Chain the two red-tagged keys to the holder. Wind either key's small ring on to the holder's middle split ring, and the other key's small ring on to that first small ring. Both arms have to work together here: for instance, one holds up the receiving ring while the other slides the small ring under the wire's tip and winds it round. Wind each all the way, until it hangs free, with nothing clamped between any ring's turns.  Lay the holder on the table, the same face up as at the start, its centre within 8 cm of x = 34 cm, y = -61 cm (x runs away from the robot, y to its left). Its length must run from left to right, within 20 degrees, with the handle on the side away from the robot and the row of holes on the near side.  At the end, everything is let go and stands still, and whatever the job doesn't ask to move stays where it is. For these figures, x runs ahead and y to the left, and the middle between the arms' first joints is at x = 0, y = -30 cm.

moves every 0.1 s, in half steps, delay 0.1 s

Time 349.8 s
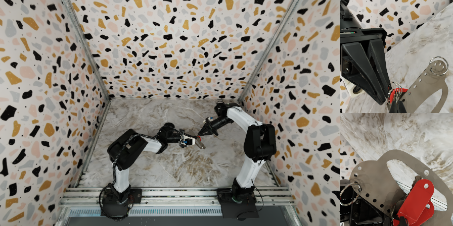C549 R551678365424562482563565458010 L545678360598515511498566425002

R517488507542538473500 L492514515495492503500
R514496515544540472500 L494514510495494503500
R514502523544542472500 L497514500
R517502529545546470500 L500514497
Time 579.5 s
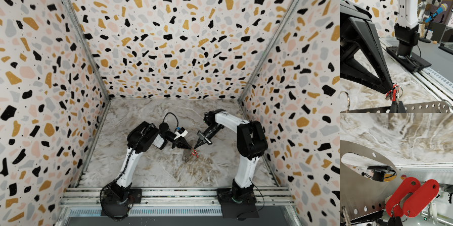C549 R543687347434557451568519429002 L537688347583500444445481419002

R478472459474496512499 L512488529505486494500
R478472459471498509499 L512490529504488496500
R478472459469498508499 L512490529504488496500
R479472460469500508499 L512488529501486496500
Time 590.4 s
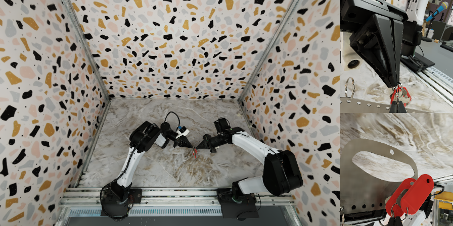C549 R546687347424566498517516403002 L539688349582500443444484419002

R456466413465478530499 L500488545500486497500
R456466411466478529499 L501486547500486497500
R455466409466478529499 L503486551500486497500
R455468406466478529499 L505486552500486497500
R455470406465476530499 L503486551500486497500
R453470405464474529499 L502488549500486497500
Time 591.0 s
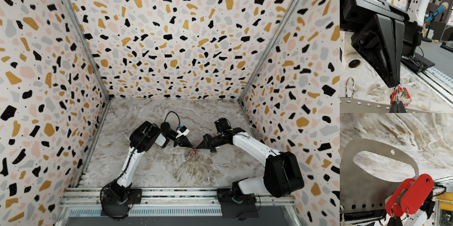C549 R546686347424566500515517403002 L539688350582500443444484419002

R453470405462474531499 L503488548500486497500
R453470405462474531499 L503488548501486496499
R453470405462474531499 L503488548501486496500
R454470404462472531499 L501488547501486496500
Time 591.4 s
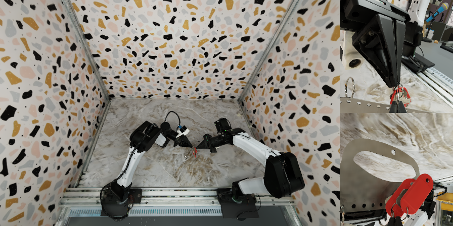C549 R546686347425566501514518403002 L539688350582500443444483419002

R453470402462472531499 L501488547501486496500
R453470402462472531499 L501488547501486496500
R454470404462472531499 L501488547501486496500
R454470404462472531499 L501488547501486496500
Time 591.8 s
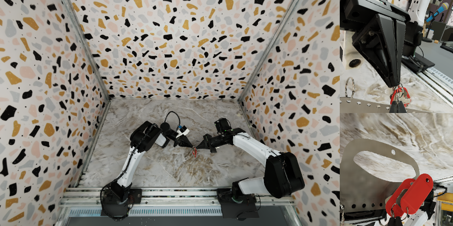C549 R546686347425566501514518403002 L539688350582500443444483419002

R454470404462472531499 L501488547501486496500
R454468401462472531499 L502490549501486496499
R454468398462472531499 L502490552501486496500
R455468396462472531499 L499490555501486496499
R455466394462472531499 L499492555501486496499
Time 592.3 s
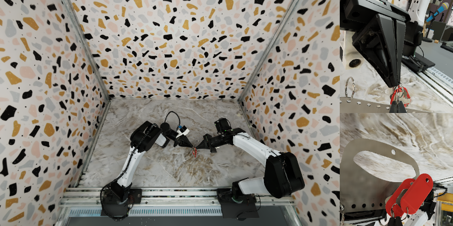C549 R546687347425566501514518403002 L539688350582500443444483419002

R454466392461472532499 L498490554500486497500
R455466391459472531499 L498492554500486497500
R454468389458472532499 L496492553500486497499
R454468389457472531499 L496492553500486497499
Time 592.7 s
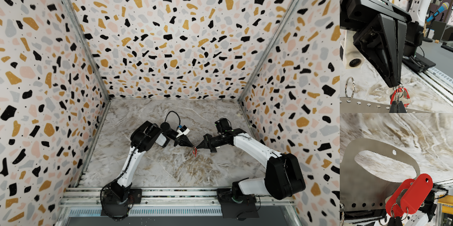C549 R546686348425566503514520403002 L540688351582500443444484419002

R454468389455470532499 L496494550500486497499
R454468389455470532499 L496494550500486497500
R454468389455470532499 L496494550500486497499
R454468389455470532499 L496494550500486497500
R454468389455470532499 L496494550500486497499
R452468388455470532499 L496494550500486497499
R453466387455470532499 L495494554500486497499
R453466384455470532499 L495494557500486497499
R455466382455470532499 L494496558500486497499
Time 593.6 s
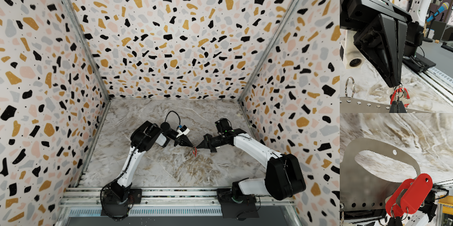C549 R546686348425567504514521403002 L540688351582500443444484419002

R453464378455470532499 L492496560500486497499
R454464377454470534499 L492496557500486497499
R453466375452468533499 L491496556499486499499
R451466374451468534499 L491498556499486499499
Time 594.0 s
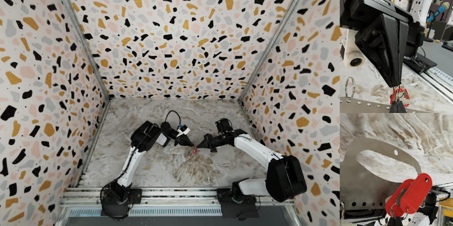C549 R547686349426567506513523404002 L540687352582500443443485419002

R451466374450468533499 L489498555499486499499
R451466374450468533499 L490498553499486499499
R451466374448466534499 L490498553499486499499
R451466374448466534499 L489498555499486499499
R451466374448466534499 L489498555499486499499
R451466374448466534499 L490498553499486499499
R451466374448466534499 L490498553499486499499
R453468381448466534499 L487498548499486499499
R453470387448466534499 L485496541499486499499
R455470394448466534499 L484494534499486499499
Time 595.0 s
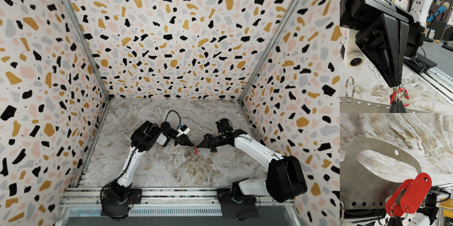C549 R547686349426567506513523404002 L540687352582500443443485419002

R458472399448468534499 L483494528499486499499
R459472405450470536499 L480492522499486499499
R462470413453472535499 L481486518500486497499
R467466423455476532499 L481482515501486496499
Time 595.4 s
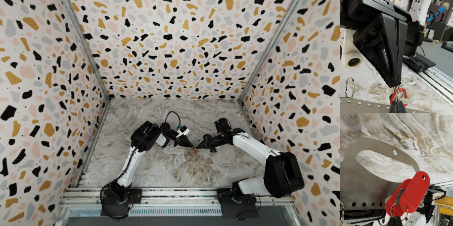C549 R546687348425567501517520403002 L539689350582500443444482419002

R470466434457478531499 L484480515504486496499
R475468443461482529499 L485478514504486496499
R480472453466484526499 L487480512501486496499
R484474464470488524499 L488480511501486496499
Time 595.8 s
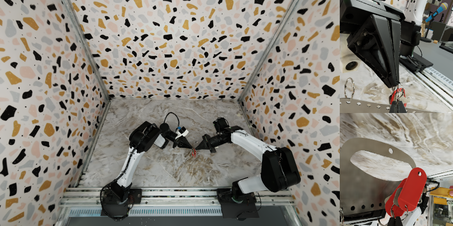C549 R545686346422563492521514403002 L538688348582500443444482419002

R488478474474490520499 L489482509501486496499
R492482482477492517499 L489482506504486496499
R494482489480494514499 L489482504504486496499
R495484493484496512499 L490484505504488496499
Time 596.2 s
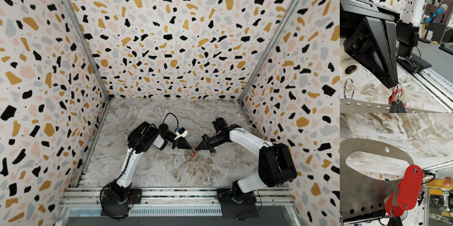C549 R544686344420558485524509403002 L537687346583499444445482418002

R500488500488498511499 L490486502504490496499
R502494507491498508499 L490488499503492497499
R501494508492498506499 L490488496503492497499
R502494507493498505499 L490488496505496497499
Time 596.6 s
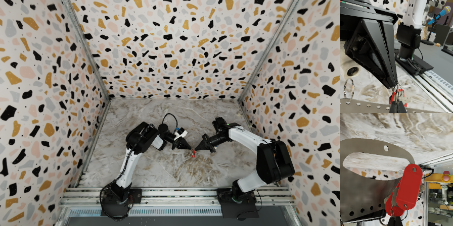C549 R544685344418555482525506403002 L536686346585499447448482417002

R502494507 L491488498505498497499
R502494507 L491490498505500497499
R502496507 L491490498
R502496507 L491490498
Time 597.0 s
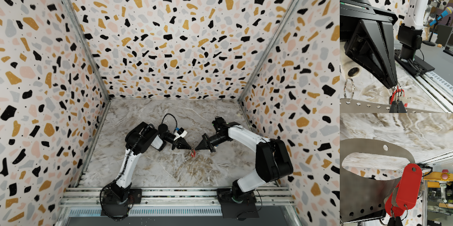C549 R544685344418554481526505404002 L536686346586499449449482416002

R500496506 L490492496
R500498506 L490492496
R502500504 L493494496
R503502503 L493498496
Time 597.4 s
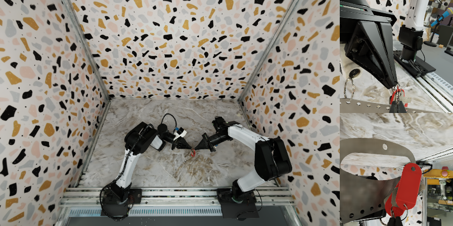C549 R543684345417552479526504404002 L536685346587498450450483415002

R501504501 L494500495
R501506501 L497500495
R503506500 L497500495
R504506501 L497502495
